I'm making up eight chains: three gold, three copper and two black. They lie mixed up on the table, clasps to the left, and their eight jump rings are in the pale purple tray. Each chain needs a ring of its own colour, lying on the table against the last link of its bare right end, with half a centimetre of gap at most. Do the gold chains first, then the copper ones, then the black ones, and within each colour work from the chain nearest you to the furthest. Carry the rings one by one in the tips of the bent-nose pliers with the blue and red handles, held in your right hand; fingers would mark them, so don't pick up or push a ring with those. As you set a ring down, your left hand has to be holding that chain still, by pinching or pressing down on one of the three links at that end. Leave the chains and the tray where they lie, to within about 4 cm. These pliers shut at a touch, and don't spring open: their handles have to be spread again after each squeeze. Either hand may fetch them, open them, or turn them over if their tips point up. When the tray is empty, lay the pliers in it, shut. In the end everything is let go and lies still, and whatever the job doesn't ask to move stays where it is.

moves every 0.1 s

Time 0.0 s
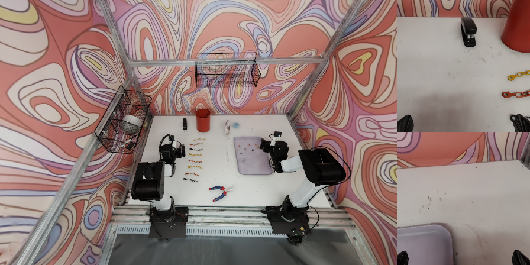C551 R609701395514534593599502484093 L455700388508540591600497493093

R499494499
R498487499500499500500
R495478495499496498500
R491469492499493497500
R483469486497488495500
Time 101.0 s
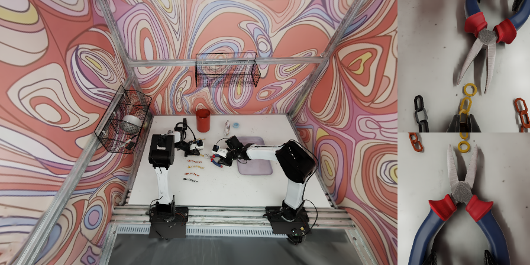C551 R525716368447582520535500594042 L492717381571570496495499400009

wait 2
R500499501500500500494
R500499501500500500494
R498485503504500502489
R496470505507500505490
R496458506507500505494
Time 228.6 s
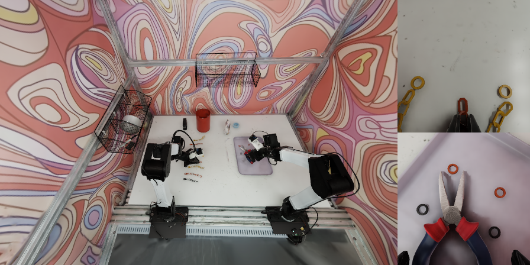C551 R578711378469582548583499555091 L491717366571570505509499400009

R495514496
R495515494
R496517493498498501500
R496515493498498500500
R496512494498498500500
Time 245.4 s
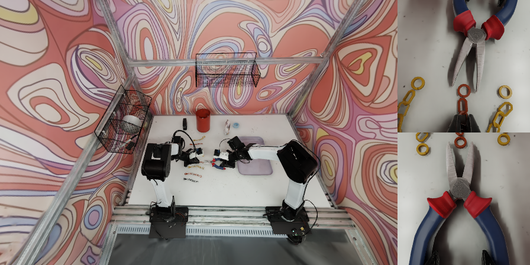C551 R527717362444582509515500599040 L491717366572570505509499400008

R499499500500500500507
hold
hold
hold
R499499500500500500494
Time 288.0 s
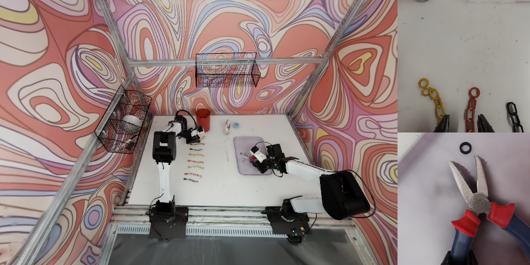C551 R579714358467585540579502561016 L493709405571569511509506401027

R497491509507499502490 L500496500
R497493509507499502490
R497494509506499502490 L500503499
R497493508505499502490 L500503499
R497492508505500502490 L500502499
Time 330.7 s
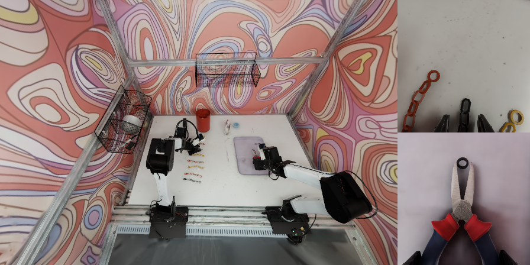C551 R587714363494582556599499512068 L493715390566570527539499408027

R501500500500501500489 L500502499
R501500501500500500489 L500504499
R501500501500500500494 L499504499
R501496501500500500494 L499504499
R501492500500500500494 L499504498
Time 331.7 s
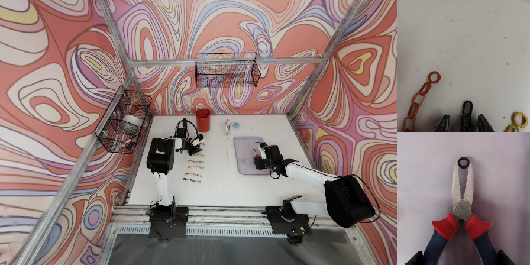C551 R587710362494584554599499512066 L493716391566570528539499408027

R500486504 L499503497
R499487504 L499503497
R499490505 L499503497
R499492505 L499503497
R499494505503500501500 L499503497
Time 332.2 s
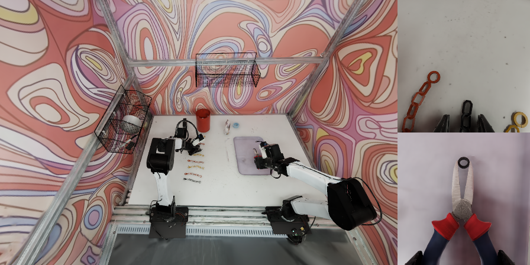C551 R587709361494584554599499512066 L493717391566570528539499408027

R499493506503500501500 L499503498
R499493506504500501500 L499502499
R499493506504500501500
R499493506503500501500
R499495506
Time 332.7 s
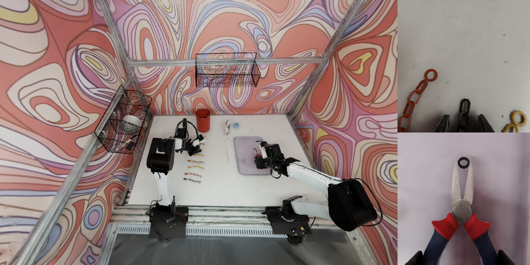C551 R587708362494584555599499512066 L493717390566570527539499408027

R499496505
R499498504
R499499502
hold
hold
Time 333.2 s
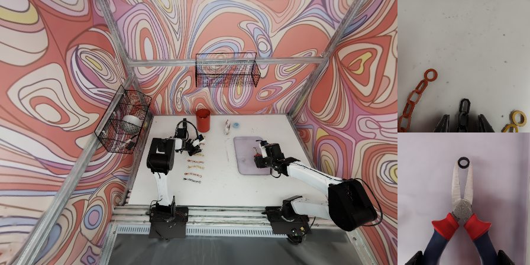C551 R587707363494583556599499512066 L493717390566570527539499408027

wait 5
R499495500 L500500500500500500494
R498489501500498500500 L500500500500500500494
R492484503500495500500
R486482502499491500500
R477486503498484499500
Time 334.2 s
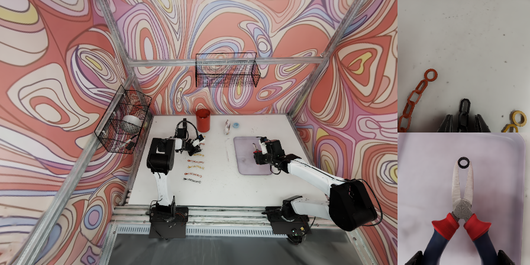C551 R585700367491580559599500515066 L493717390566570527539499408022

R469492504497478499500
R463501504496474498500
R461507504495472498500
R459508504496471499500
R458505506498471500500
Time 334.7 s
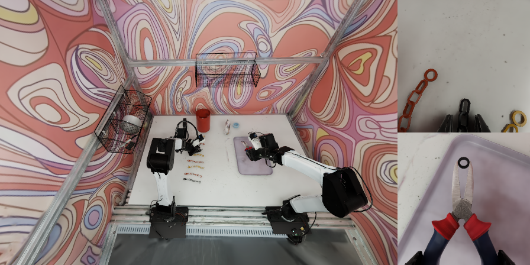C551 R572699372477582553591499542066 L493717390566570527539499408022

R457503507499470500500 L500500500500500500494
R455502508500470501500 L500499500500500500494
R455501509500469501500 L500500500500500500490
R455501508499469502500 L500499500500500500492
R455502506499469502500
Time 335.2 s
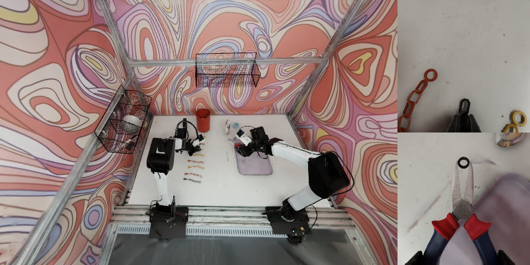C551 R557698380461581544573498569066 L493717390566570527539499408009

R456504503498469501500
R457506499497469500500
R458508498496469500500
R459509496495469500500
R460510495494468500500
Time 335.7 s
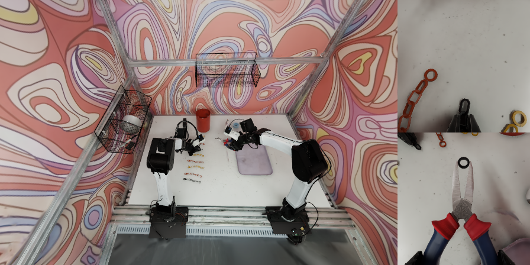C551 R541698388449580531547495588066 L493717390566570527539499408009

R460516493494468500500
R462520491493469500500
R474520484493477500500
R480523481492480500500
R484523480492483500500
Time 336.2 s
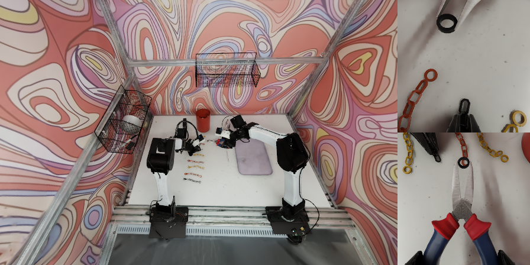C551 R530702392444581517521494597066 L493717390566570527539499408009

R483522485493484501500
R485523484493487501500
R489522481492489501500
R491519481492491501500
R492516482492492502500
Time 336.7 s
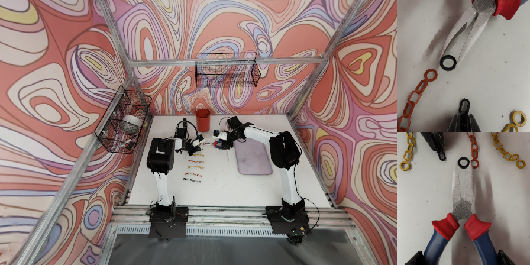C551 R527708393443582512512494599066 L493717390566570527539499408009

R492515483493493502500
R492515482493493502500
R493515483493494502500
R493515484493495502500
R493512484493495502500
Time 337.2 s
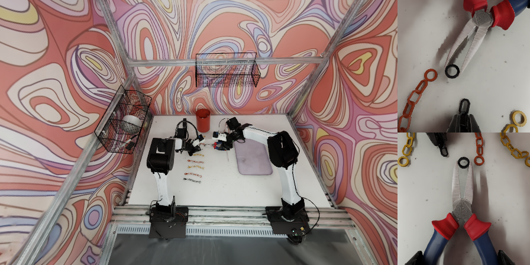C551 R527711393443582510510495599066 L493717390566570527539499408009

R494510484493495502500
R494508483493495502500
R494507484493495502500
R494507484493496503500
R494507483493496502500
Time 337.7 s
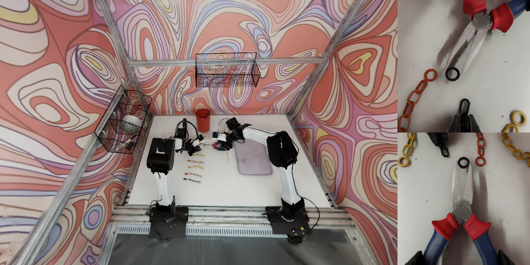C551 R526712393443581509509496600066 L493717390566570527539499408009

R495507484494496502500
R498507486495497501500
R501506490496498500500
R503506494497500499500
R503505496
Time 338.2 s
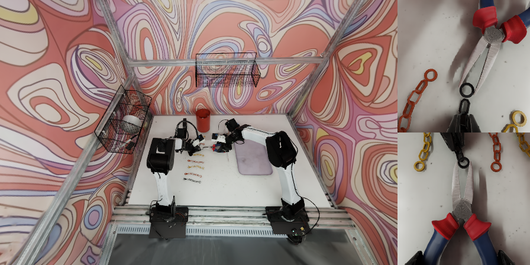C551 R524713389441581503505500600066 L493717390566570527539499408009

R503504498
R502502499
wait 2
R501499502
R500499502
R501499502
R500499502
R500499502
R501499502
R501499502
R500501502
R499503502
R499504502
R499505502
R499504502
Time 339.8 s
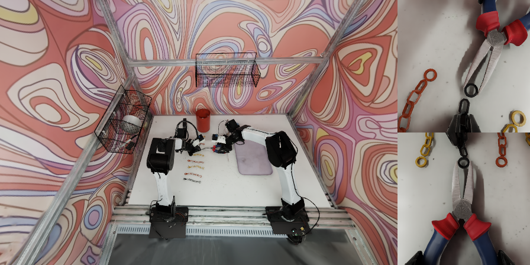C551 R525714389441581502505501600066 L493717390566570527539498408009

R499504502
R499503502
R499503502
R500503501
R500502501
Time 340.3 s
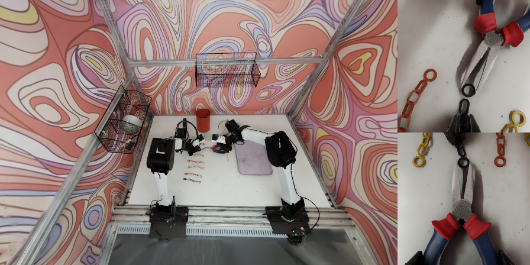C551 R525715389441581503506501600066 L493717390566570527539498408009

hold
hold
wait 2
R500501499499500500507
hold
R500501499500500500514
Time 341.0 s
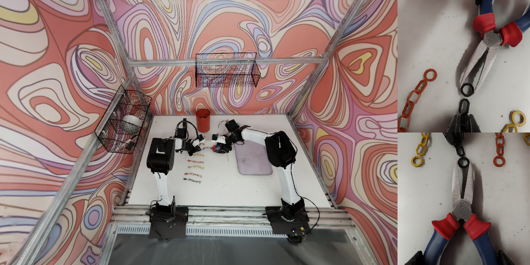C551 R525715389441581503506500600069 L493717390566570527539498408009

hold
hold
R501501497499500499496
R501500497499500499504
R501498498
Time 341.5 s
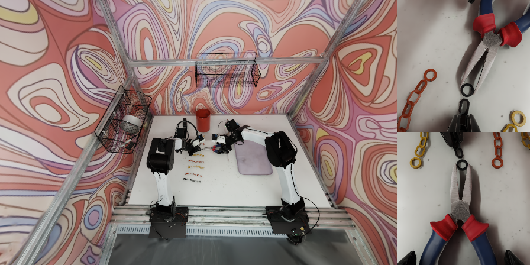C551 R524715390441581504506500600080 L493717390566570527539498408008

R500483500503500501500
R499467503506500503500
R499456503507500504500
R498446504508500504500
R504454501504500502496
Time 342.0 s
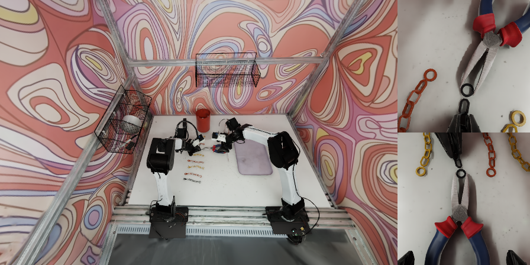C551 R524708390440579507506496600082 L493717390566570527539498408008

R509466499500501499500
R514480497497502496489
R518487496495503495489
R515490498497502496489
R511492502500502497489
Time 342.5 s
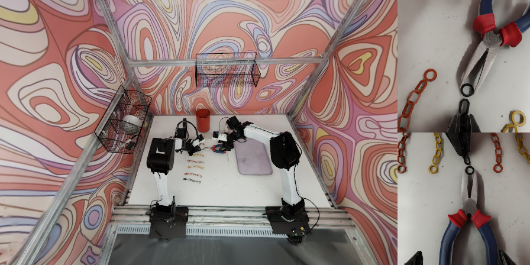C551 R526706387443582502506502600064 L493717390566570527539498408008

R509501505502502499489
R507508506502501499489
R507512506502501499489
R506507507502501499489
R506505507502501499489
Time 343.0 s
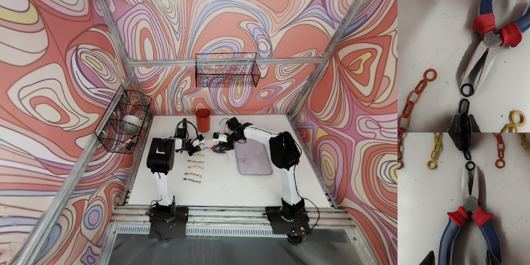C551 R526709387443582502507502600044 L493717390566570527539498408008

R507504506502501499489
R507504505501501499489
R507503505501501499489
R507502505501501499489
R506502505501501499489
